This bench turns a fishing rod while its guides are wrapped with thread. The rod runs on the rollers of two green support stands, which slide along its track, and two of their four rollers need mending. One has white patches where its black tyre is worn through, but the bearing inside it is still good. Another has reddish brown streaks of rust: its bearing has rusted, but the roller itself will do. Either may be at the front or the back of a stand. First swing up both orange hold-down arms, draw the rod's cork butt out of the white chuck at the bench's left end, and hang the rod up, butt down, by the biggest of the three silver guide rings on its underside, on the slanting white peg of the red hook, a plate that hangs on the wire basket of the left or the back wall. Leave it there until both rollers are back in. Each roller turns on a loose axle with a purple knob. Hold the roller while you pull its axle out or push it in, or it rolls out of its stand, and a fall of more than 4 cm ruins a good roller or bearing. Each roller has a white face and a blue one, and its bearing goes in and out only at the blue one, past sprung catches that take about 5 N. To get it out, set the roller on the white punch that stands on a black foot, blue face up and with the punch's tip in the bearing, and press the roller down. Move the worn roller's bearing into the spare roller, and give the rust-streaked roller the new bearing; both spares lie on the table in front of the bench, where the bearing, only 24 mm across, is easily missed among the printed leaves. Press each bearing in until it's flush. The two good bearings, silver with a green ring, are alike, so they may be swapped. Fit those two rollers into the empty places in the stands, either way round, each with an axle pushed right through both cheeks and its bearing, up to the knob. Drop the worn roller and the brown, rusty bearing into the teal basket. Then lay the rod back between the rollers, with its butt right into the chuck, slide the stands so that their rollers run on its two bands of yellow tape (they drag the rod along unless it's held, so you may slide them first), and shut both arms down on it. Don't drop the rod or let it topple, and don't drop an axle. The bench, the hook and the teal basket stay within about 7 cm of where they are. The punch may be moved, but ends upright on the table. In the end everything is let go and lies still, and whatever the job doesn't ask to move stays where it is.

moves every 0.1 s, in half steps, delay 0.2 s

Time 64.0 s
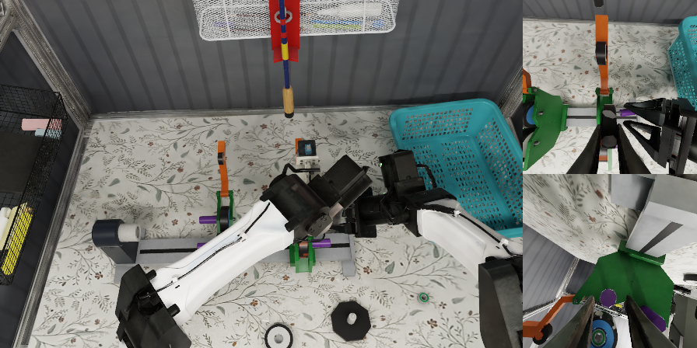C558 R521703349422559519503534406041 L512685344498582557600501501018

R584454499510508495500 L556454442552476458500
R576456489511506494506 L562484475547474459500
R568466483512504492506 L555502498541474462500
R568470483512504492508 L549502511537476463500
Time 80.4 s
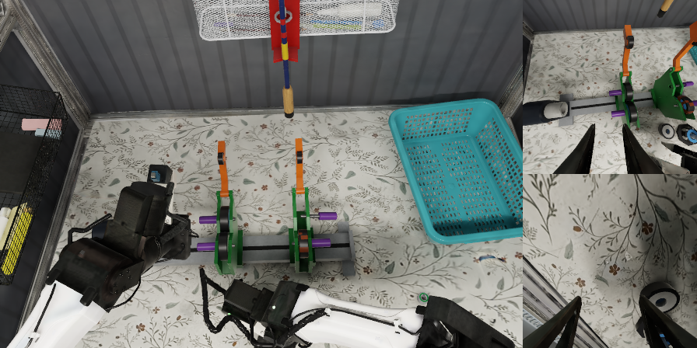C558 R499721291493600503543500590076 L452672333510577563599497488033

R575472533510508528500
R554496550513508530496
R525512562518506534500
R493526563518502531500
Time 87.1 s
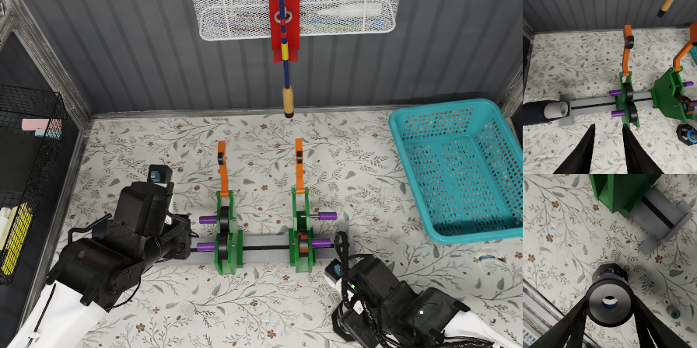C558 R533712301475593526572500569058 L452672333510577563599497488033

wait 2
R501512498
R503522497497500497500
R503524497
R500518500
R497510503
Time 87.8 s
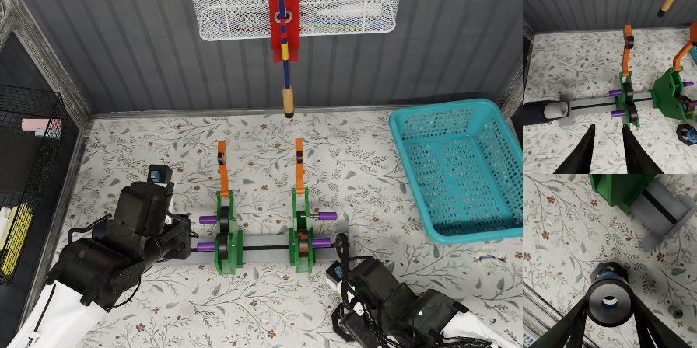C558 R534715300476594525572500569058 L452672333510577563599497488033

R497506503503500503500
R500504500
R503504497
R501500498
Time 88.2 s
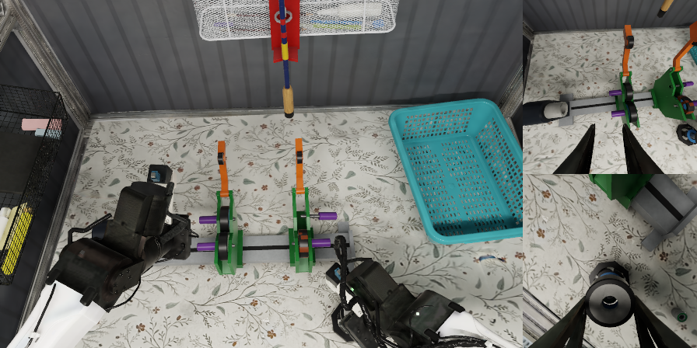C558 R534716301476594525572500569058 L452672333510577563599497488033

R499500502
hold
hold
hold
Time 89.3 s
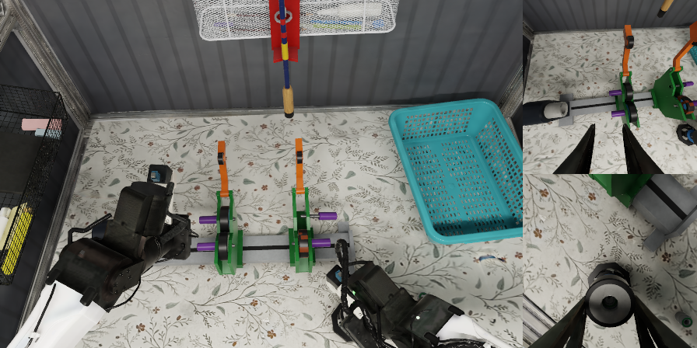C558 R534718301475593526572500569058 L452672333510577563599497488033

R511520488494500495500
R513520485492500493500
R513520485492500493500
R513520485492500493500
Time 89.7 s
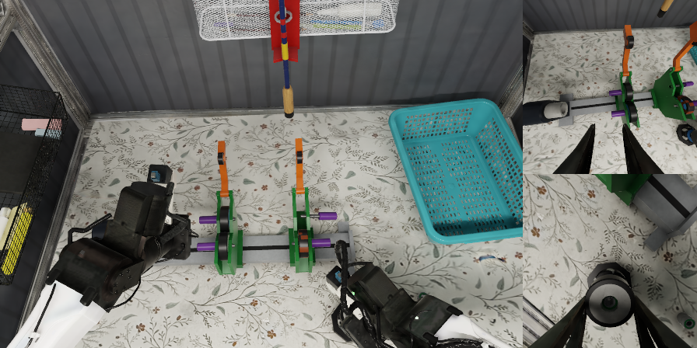C558 R534719300475593526572500569058 L452672333510577563599497488033

R513520485492500493500
R513520485492500493500
R512520486492500493500
R512520486492500493500
R512520486492500493500
R512520486492500493500
R512520486492500493500
R512520486492500493500
R512520486492500493500
R512520486492500493500
R512520486492500493500
R504496495498500499500
R495472506503500503500
R495464506 L533490499498506490500
R495454506 L567480500497512479500
R480420517507500517500 L610466495492518464500
R464388529512502529500 L639458486487524451500
R438364550521500552500 L653454471479526445500
R417352558526496571500 L655452460473526442500
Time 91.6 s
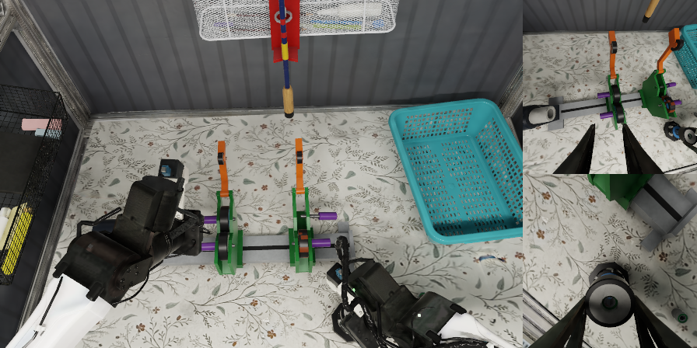C558 R533712302473592528573501568058 L465668333523576561597486481033

R415344558529490579500 L652452447469526444505
R412328558537486583500 L649452439465528446505
R417300555547480586500 L633456433464526453500
R424278548554474587500 L620458432463524457500
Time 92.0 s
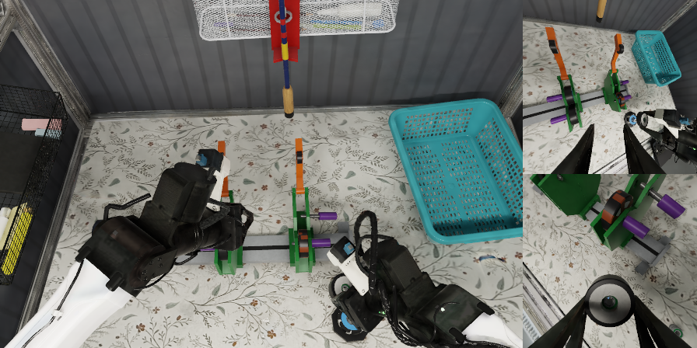C558 R526697311449577537572515567058 L488660328550573548587459472038

R440302532550474573500 L592466440468520467500
R450330518545474558500 L569474449473518474500
R462376504534478540500 L542486465480512483500
R473406498524484527500 L524492476486508488500
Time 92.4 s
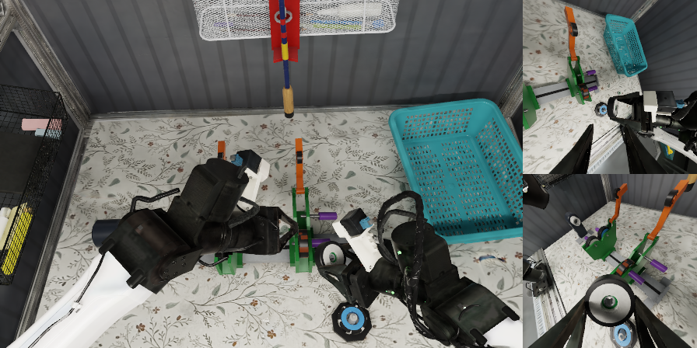C558 R519677317426550545562524575058 L503655320566568532576441471038

R481422497520488520500 L515494486491506492500
R486432498518492516500 L512496489494504495500
R486434498518492516500 L511496491495504496500
R487434499517494514500 L509496492495504496500
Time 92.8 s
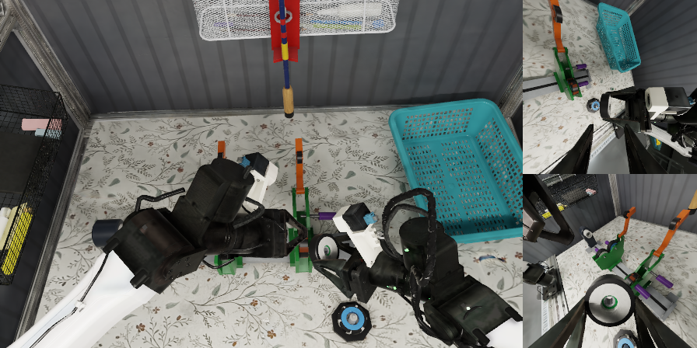C558 R517673317421544544557525578058 L505654318568568528573438472038

R490442499516494512500 L508498494497504497500
R493458499512496508500 L505498494
R496484499505498504500 L503500497
hold
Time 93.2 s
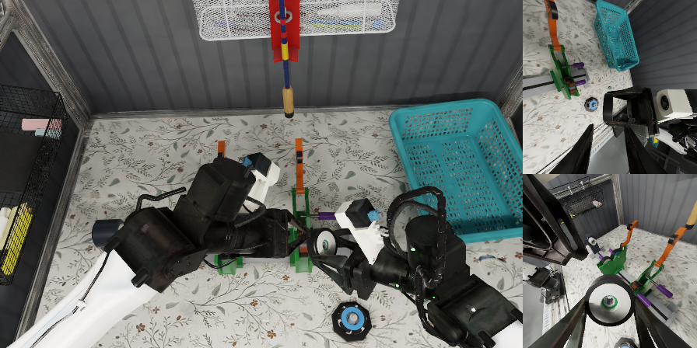C558 R516665318418535545554523581058 L506654317569567526572436472038

R500508500
R500508500
R500508500
R500508500
R502508501
R502508501
R500506500
R500506500
R500506500
R502504501
R502504501
R503504500
hold
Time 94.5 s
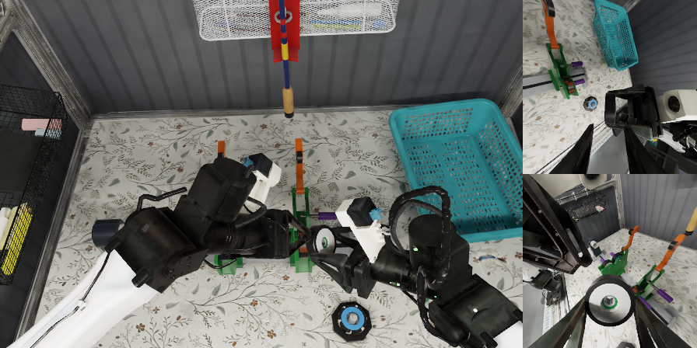C558 R515665318417535544554523581058 L506654317570567525572436472038

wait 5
L507512501
L514524502499500502500
L522532506
L526536510
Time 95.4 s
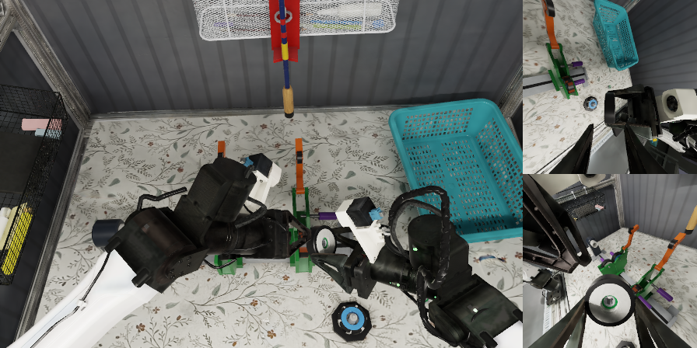C558 R515665318418535545554523581058 L507654317570567525572436472038

L525536511
L524530513
L524526513
L524524513
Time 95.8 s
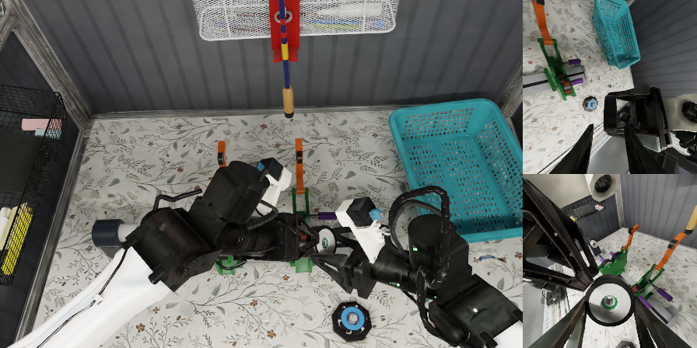C558 R515665318418535545554523581058 L510658317569568523572437472038

L518514510
L511504509503496497500
L503498508
L502498507
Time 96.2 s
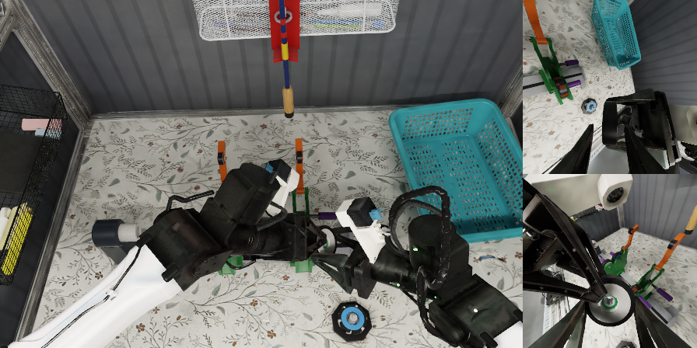C558 R515665317418535545554523581058 L513660318569568523572436472038

L503498505
L503498505
L502500504503498497495
L502500504503498497495
L502500504503498497494
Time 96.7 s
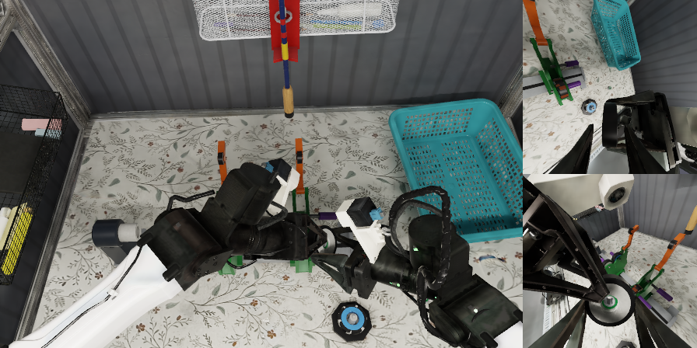C558 R515665317418535545554523581058 L513660319570568524572436472036

L499502502501498498494
L498500499500500500494
L498498499500500500494
L498496499501500498494
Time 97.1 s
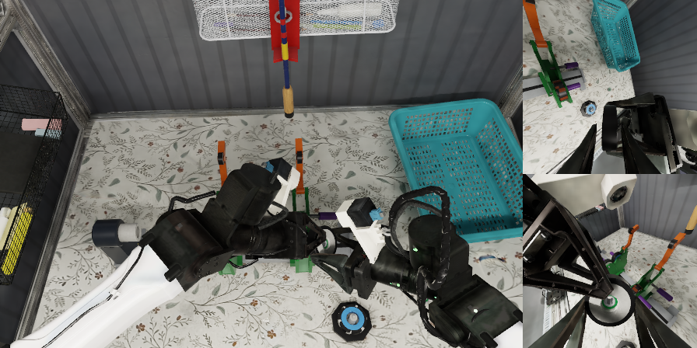C558 R515665317418535545554523581058 L513661319570567525572436472027

L498496499500500500494
L498496499500500500494
L497496497500500500494
L497496497500500500494
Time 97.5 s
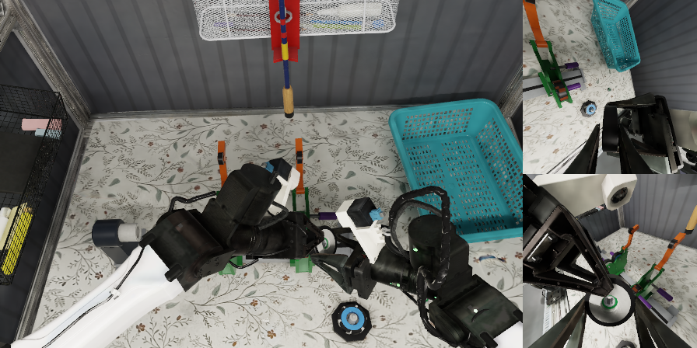C558 R515665317418535545554523581058 L513661319570567525571436472018

L497496497500500500494
L497496497500500500495
L497496497500500500507
L497496497
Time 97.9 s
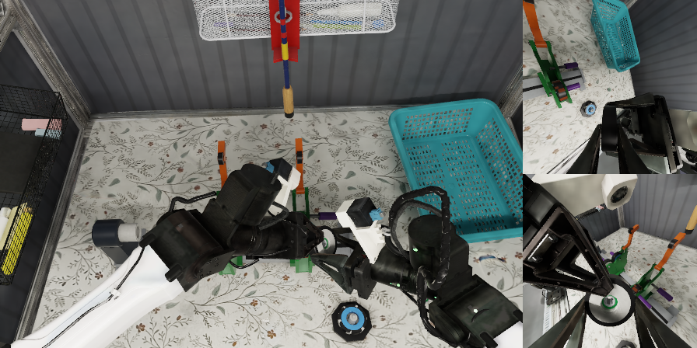C558 R515665317418535545554523581058 L514661319570567525571436472018

L497498497
L497498497
hold
hold
hold
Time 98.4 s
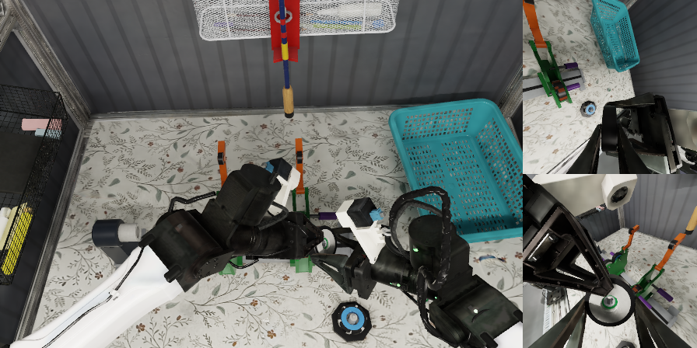C558 R515665317417535544554523581058 L513660319570566525571436472018

hold
R500502503498500499515
R500502503500500500515
R500502500500500500510
L505498504
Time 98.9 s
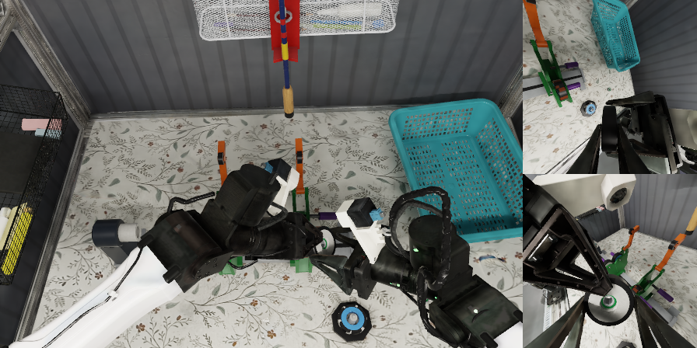C558 R515665317417535544553523581071 L512660319569567525572436473018

L506500505
L506500505
R527486487 L506500505
R553472472501500498500 L506500505
R549536468483504483500 L506500505
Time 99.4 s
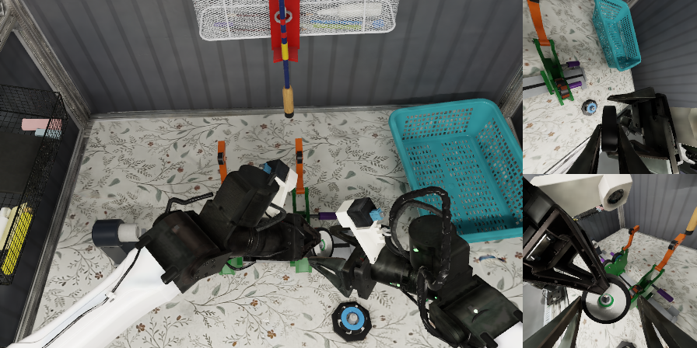C558 R516665317418535545554523581071 L512660318569568525572436473018

R529604470466506465500 L503502503
R509664471451506449500 L506522532502490515500
R509694471446510437500 L510540562505478528500
R529694461453512430506 L505572600512462553500
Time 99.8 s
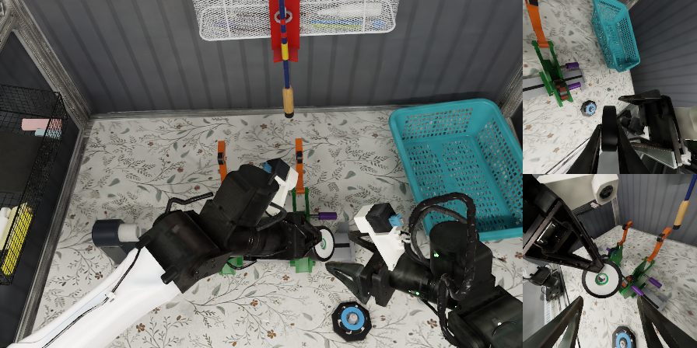C558 R522671314423546544559524577071 L513660319569567526572436472018

R542678455461512426506 L493598621515450571500
R559656451471508421500 L473608620521446582500
R569648446473506418500 L454606614524446588500
R568612456482504429500 L439584588524454579500
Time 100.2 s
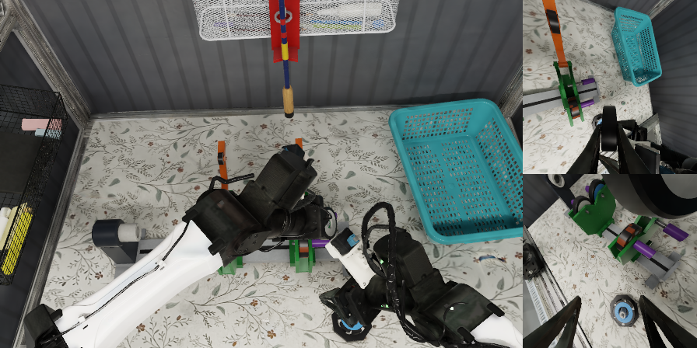C558 R525702307451582530570517569077 L517674339538581544592465485018

R563578465489502443500 L435560568523462571500
R547540480495502464500 L442530537518474550500
R532522488497502479500 L456510517511482533500
R520514489496500486500 L468500504506488521500
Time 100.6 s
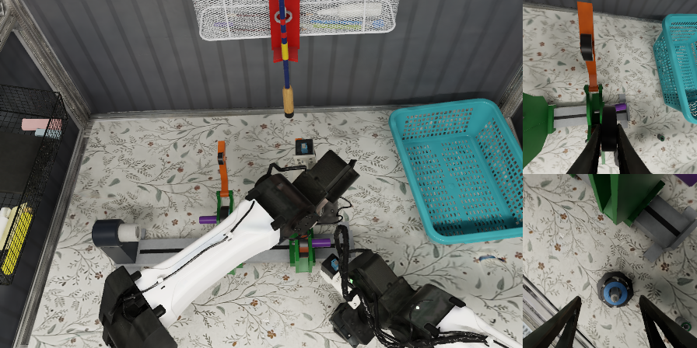C558 R531713303472593526573503568077 L512684349507583555600493497018

R515512486495500490500 L477500502504492514500
R513512485495500490500 L482506500502492513500
R510512485494498492500 L483510498499494513500
R511510488495498493500 L487510497499496510500
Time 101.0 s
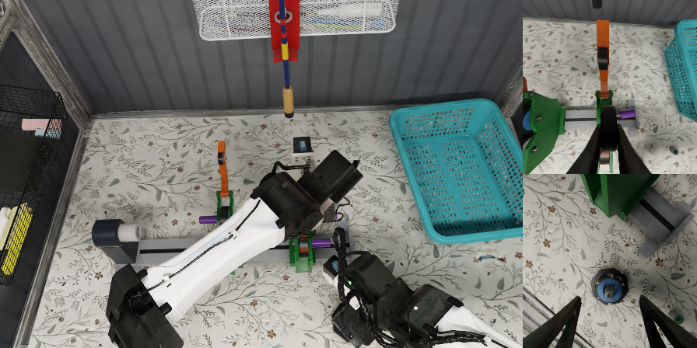C558 R532713303475593527573501568077 L510683349503582557600496499018

R508508491495500496500 L491508498499496507500
R504504495 L496504499
hold
hold
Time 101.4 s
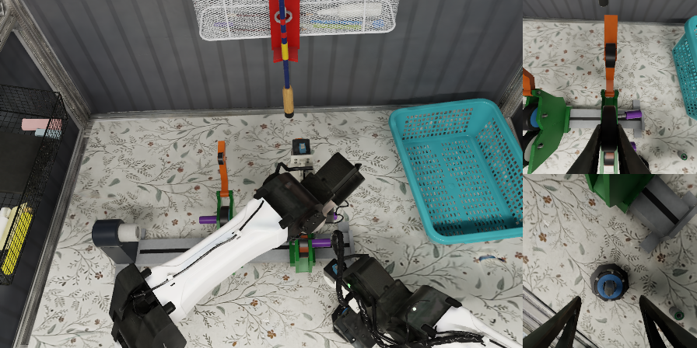C558 R533714301477594524573500568077 L509684349498582557600501502018

hold
hold
R501516498
R504532495498500499500
R504542498
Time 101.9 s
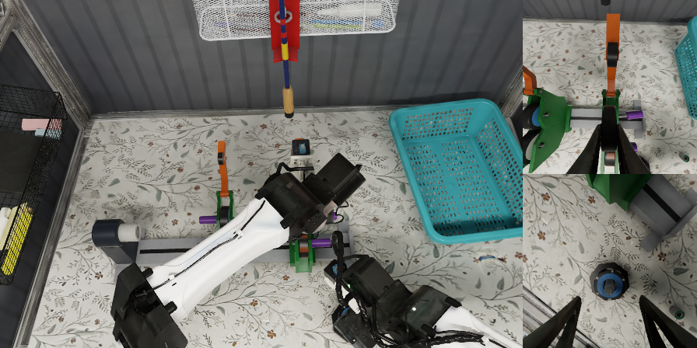C558 R534715301478595524573500568077 L509684349498582557600501502018

R499538507
R494532513505502504500
R491530516506502505500
R490530515506500505500
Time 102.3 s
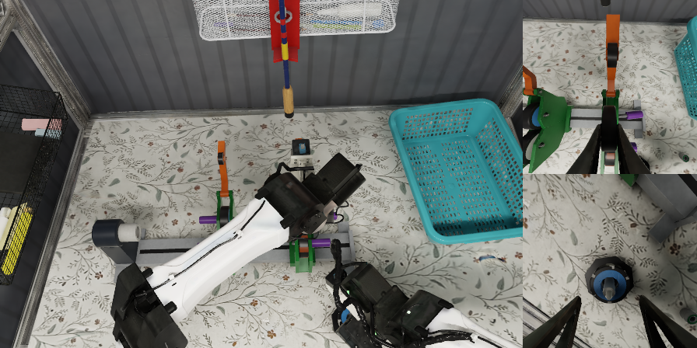C558 R535722299481596520573500568077 L509684349498582557600501502018

R490528515508500507500
R487510518509500508500
R484494521509500508500
R484488521509500508500
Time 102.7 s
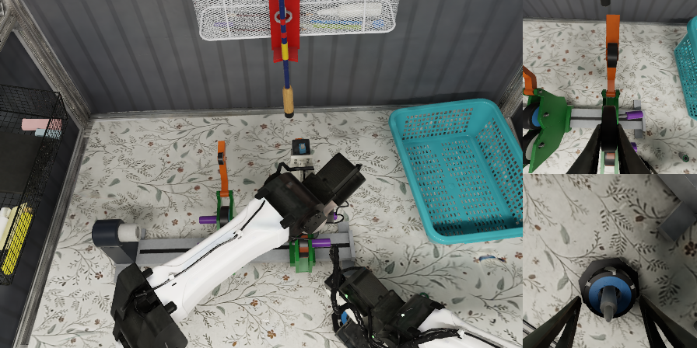C558 R535728299481596520573500568077 L509684349498582557600501502018

R487488518508500507500
R488490516506500505500
R491490513506500505500
R491490513505500504495
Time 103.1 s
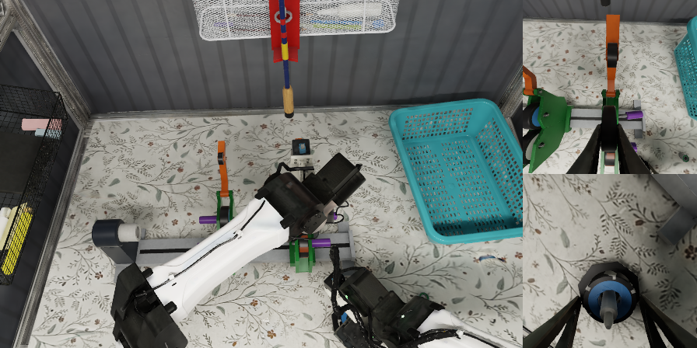C558 R535728300479595522573500568077 L509684349498582557600501502018

R491490513505500504495
R492492512505500504494
R494492510505500504494
R495494509503500503494
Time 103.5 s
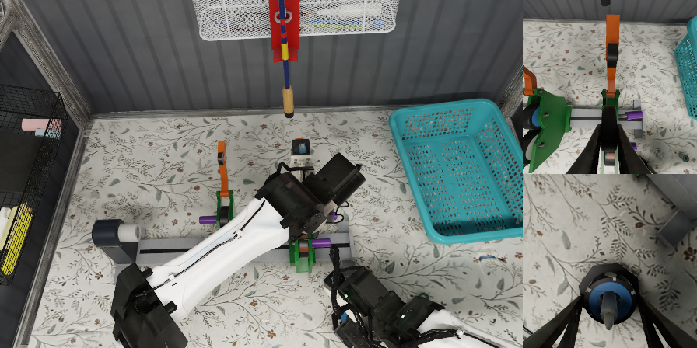C558 R534727300479595523573500568072 L509684349498582557600501502018

R496494507502500501494
R498494506502500501494
R500496503502500501494
R501500498500500500494
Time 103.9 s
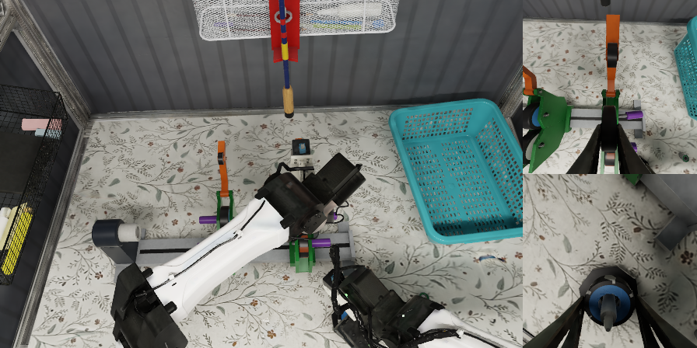C558 R533727301477594524573500568063 L509684349498582557600501502018

R501500498500500500494
R501500498500500500494
R501500498500500500494
R501500498500500500495
